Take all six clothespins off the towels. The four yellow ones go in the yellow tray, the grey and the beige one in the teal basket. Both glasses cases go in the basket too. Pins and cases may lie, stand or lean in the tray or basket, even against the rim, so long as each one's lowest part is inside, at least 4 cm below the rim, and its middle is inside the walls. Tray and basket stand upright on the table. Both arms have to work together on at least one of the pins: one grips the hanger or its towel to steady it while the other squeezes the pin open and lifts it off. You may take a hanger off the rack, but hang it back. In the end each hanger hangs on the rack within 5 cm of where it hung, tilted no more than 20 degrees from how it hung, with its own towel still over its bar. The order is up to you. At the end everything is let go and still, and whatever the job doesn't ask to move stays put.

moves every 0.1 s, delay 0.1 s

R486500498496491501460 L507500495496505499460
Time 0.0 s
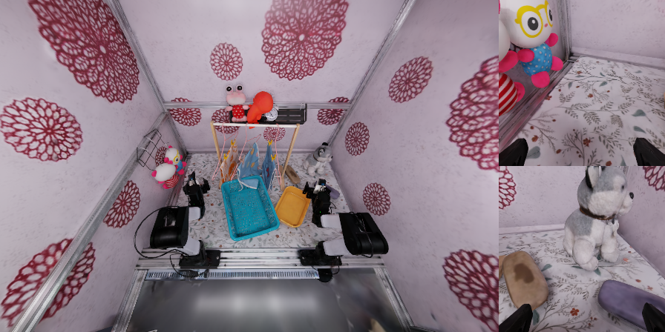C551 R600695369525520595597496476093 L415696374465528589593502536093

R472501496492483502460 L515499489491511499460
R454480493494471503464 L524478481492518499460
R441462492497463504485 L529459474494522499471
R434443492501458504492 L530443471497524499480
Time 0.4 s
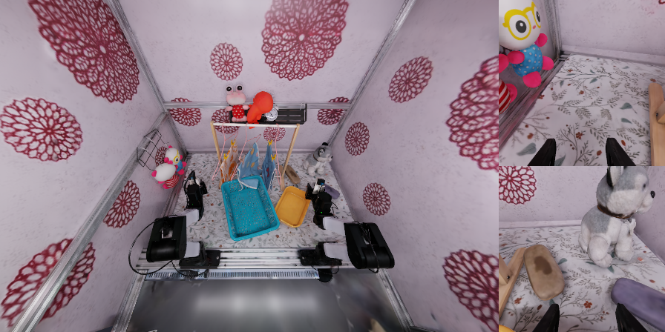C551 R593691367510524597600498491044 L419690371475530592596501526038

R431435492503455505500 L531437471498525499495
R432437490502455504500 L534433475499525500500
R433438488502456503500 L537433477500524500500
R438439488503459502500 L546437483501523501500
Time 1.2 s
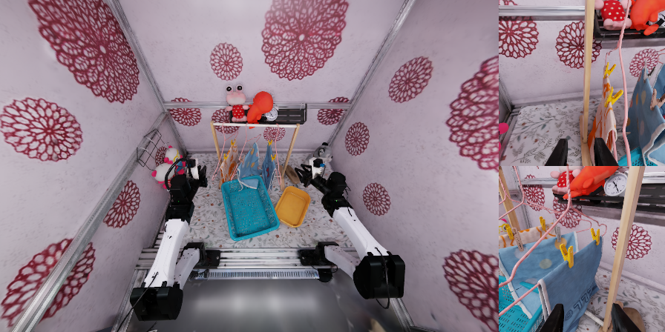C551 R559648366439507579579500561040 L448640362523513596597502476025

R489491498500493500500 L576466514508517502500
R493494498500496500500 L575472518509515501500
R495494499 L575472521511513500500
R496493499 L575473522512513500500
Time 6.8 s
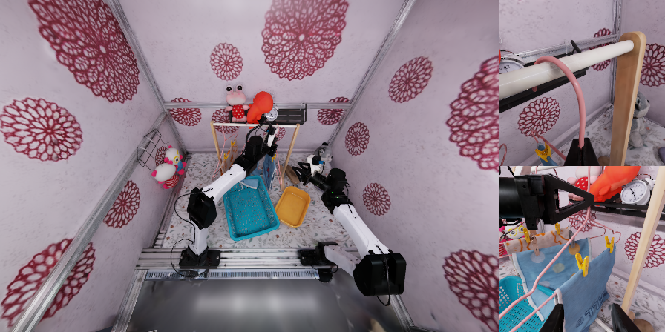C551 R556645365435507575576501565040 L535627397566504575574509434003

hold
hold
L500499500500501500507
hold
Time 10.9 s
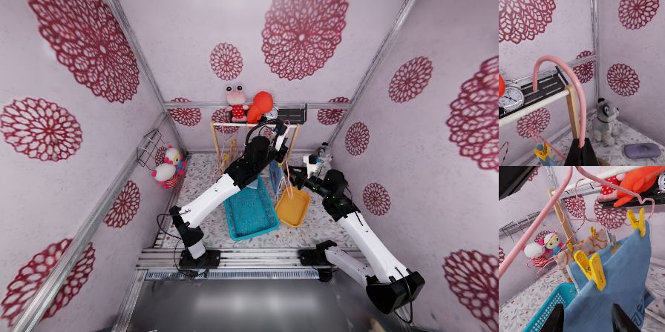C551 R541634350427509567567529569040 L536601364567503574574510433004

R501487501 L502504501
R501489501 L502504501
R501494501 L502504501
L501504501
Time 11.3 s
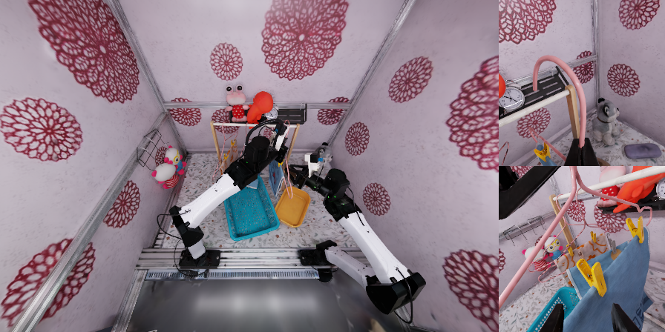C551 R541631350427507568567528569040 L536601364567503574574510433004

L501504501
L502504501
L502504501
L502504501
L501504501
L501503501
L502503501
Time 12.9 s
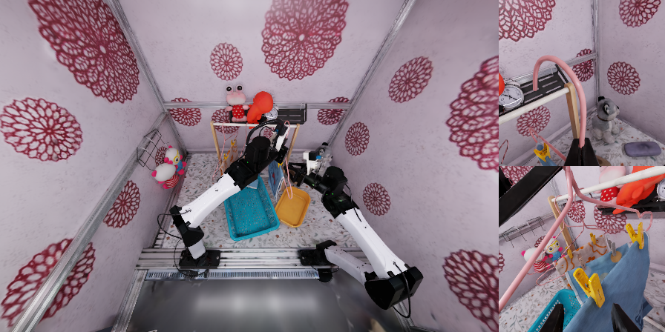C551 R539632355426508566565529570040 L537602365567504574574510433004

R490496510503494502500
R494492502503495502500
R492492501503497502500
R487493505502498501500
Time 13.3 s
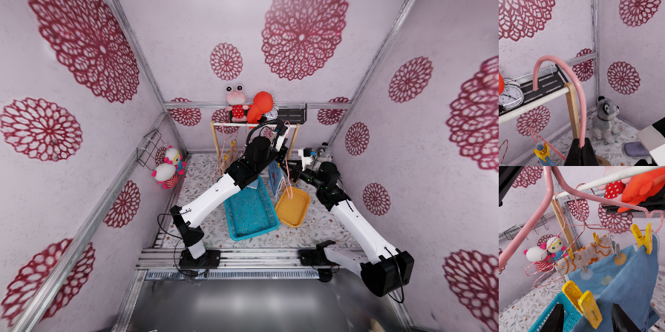C551 R537632358423506564562529573040 L537602365567504574574510433004

R484498510
R483501510
R488501508
R493499504
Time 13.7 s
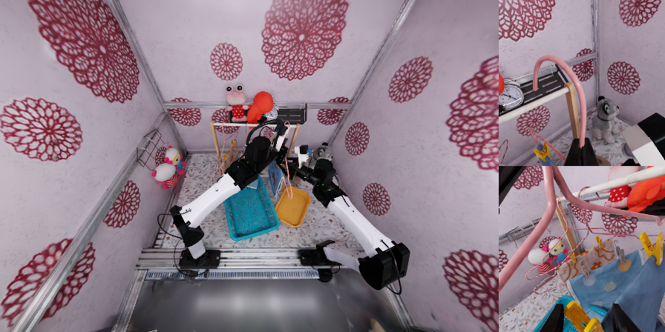C551 R532632362422506562561529574040 L537602365567504574574510433004

R497498502
R501499500500505501495
R503500500499509502495
R507502500498513502500
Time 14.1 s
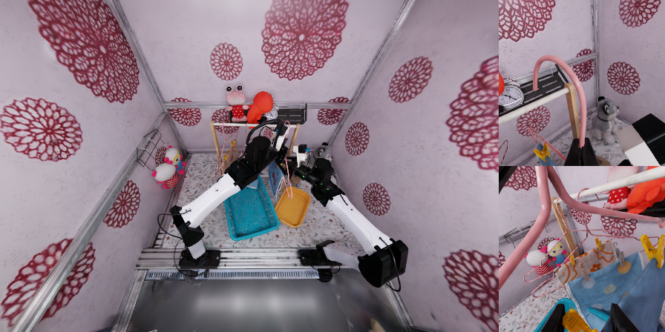C551 R532631362423505564562529573037 L536602365567504574574510433004

R512503500497517503500
R513506500497518502500
R513509501496518502500
R511511502496513501500
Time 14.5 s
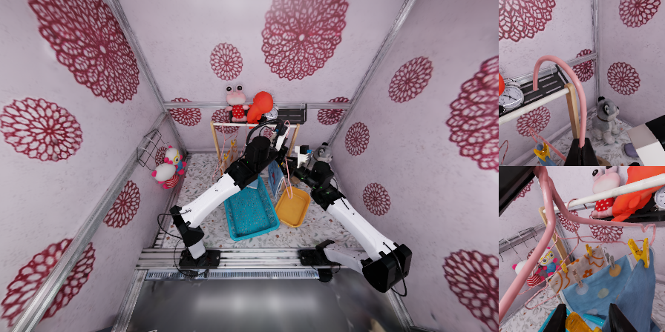C551 R534629362434502575572530563036 L536601365567504574574510433004

R509512502496509500500
R508513502496506499481
R506514501496504499481
R506514502496504499489
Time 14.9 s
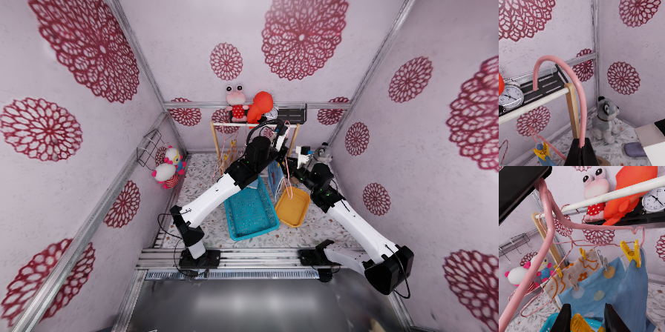C551 R535628362438501578575531559021 L537602365567505574574510433004

R504514500496502499500 L499498500
R503513500496502498500 L498497500
R502512501497501498500 L498496500
R501511501497501498500 L498496501
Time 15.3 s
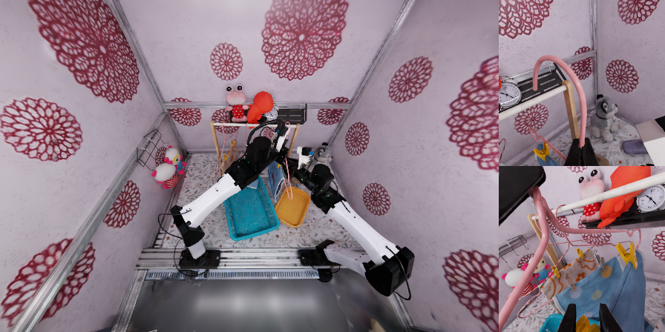C551 R536629362439502579575532557020 L537603364567505574573509432004

R501511501497501498500 L498495500
R500510501497500498500 L498495500
R499509501497500498500 L498494500
R499509501497500498500 L498494500
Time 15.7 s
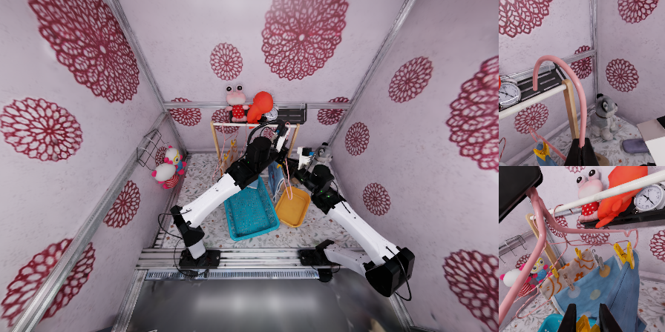C551 R536630362440502580576532557020 L537603364567506574573510432004

R499509501497500498500 L498494500
R499508501497500498500 L498494499
R499508501497499498500 L498494499
R498507501 L499494499
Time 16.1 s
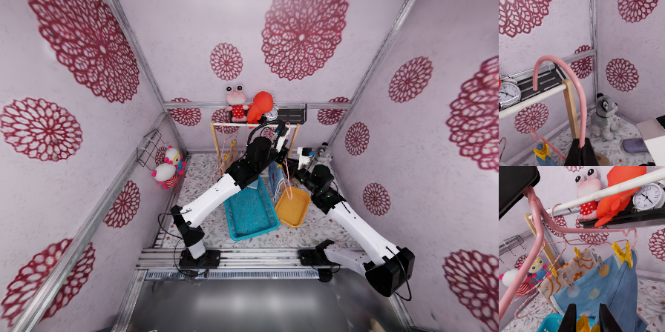C551 R536631362440503580576533556019 L537604364567507574573510432004

R498505500 L498493499
R497504500 L498492499502499498500
R498502500 L498492500502499498500
R498501500 L498492499502499498500
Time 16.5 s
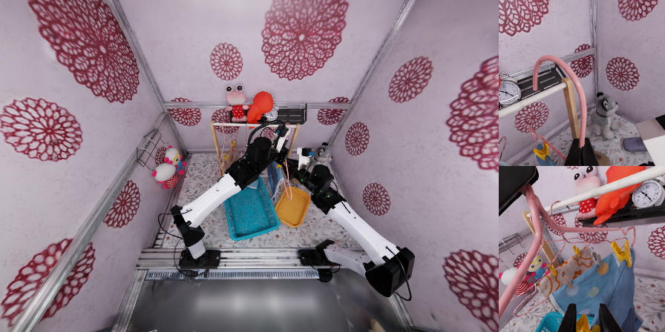C551 R536631362440504580577532555019 L537604365567507574573510433004

L498492500
L499492499
L499492499
R497497498500497500500 L499492498
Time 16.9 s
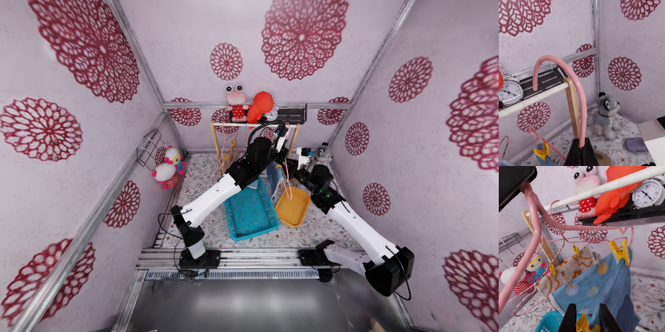C551 R536631363440504580577532555019 L537604365566507575574511434004

R496493496501495500500 L499492499
R495488494503490500500 L499493498
R495484493506486500500 L499493498
R495483492507484500500 L500495498
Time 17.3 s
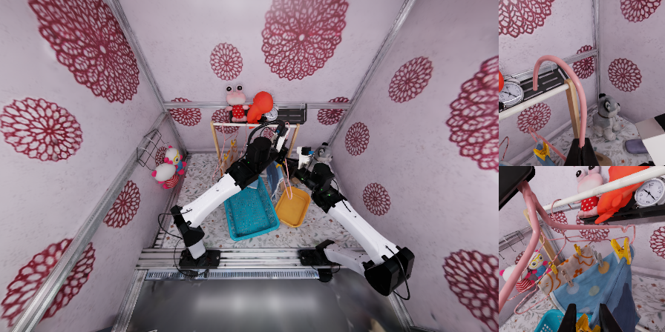C551 R536630363436505577574532559019 L537603365566505575574510434004

R495481492508483500500 L499497499
R496480493509484501500 L499498499
R498478494509486501500
R500475496509491502500
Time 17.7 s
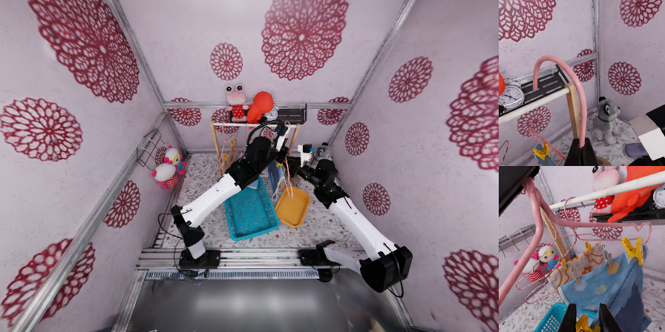C551 R536629363428505569567530568019 L537602365566504575574510434004

R502472497509495502500 L500501498
R502473497508498502500 L500502499
R502476497508499502500 L500505499
R501478497508500502500 L500507500
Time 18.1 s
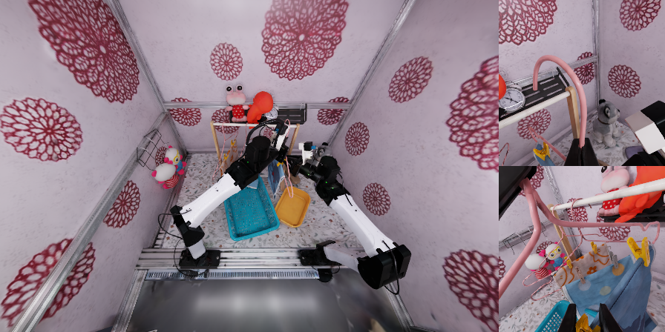C551 R537628363424504565563530572019 L537600365566502575574510434004

R501479497508500502500 L501508500498501502500
R501479497508500502500 L501508500498501502500
R501479497508500503500 L501508500
R501480497508500503500 L501508500
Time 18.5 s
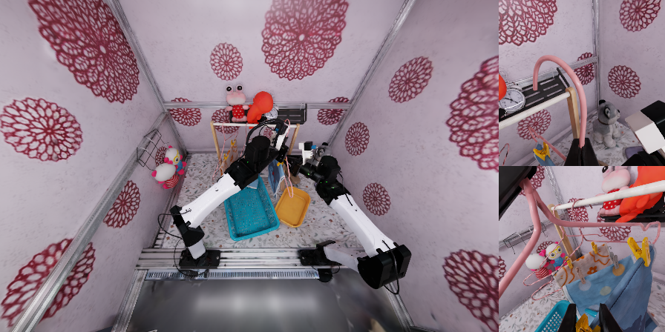C551 R537627363424504565563529572019 L536600365566501575574510434004

R502481498507501502500 L502509500498500502500
R502483498506501502500 L502511501498500503500
R502485498505501502500 L503512502498500503500
R502487498505501502500 L503514503497500503500
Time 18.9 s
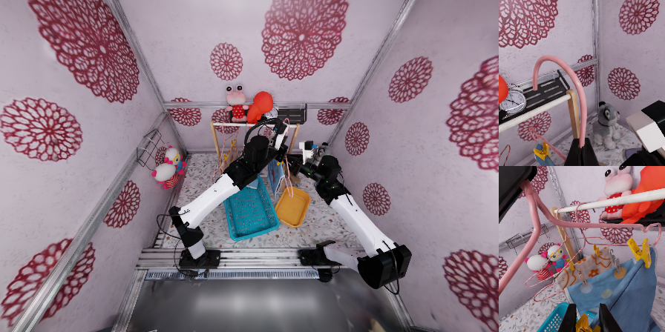C551 R536626363423502564562528573019 L536598364566500575574510434004

R502488498504501502500 L504514504497500503500
R502490498504501501500 L504514504497500503500
R502493498 L504513503497500503500
R501494498 L504513503497500503500
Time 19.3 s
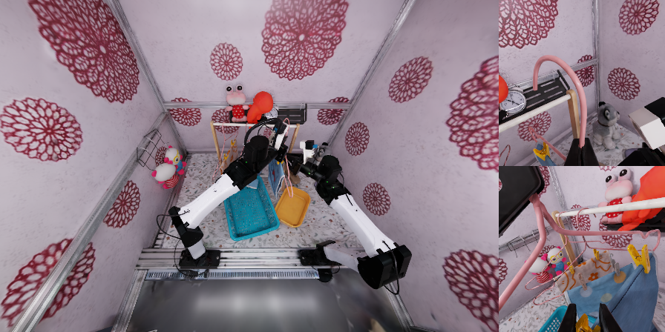C551 R536624363423500564562527574019 L536598364566500575574510434004

R501496499 L503512503498500503500
L503510503
L503507502
L502503502
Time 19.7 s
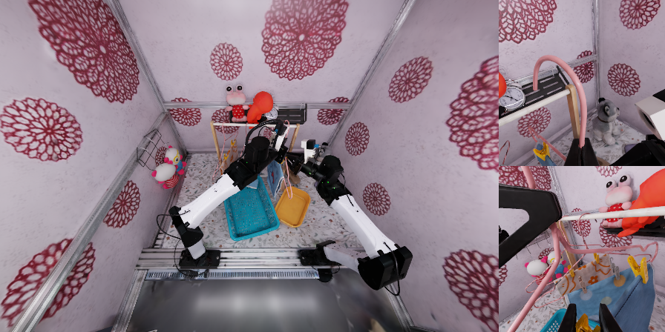C551 R537622362424498565562526574019 L536601364566503575574510434004

L502502502
L502501502
L502501501
hold
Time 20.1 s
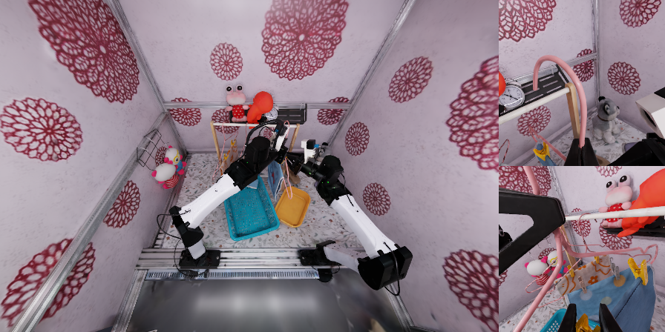C551 R537622362424498565562526574019 L536602364566504575574510434004

hold
L499497500
L499497500
L500497500
L500497499
L500497499
R506501494498498500500 L499497500
R512501488496497499500 L499497500
R521503483495497498500 L499497500
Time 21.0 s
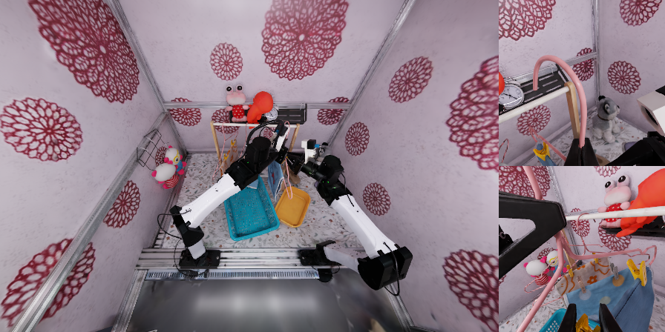C551 R538622362424498565563526573019 L537602365566504575574510434004

R524506478494498496500 L500497499
R524529480488501490500
R523553483482504484500
R523578486474507478500
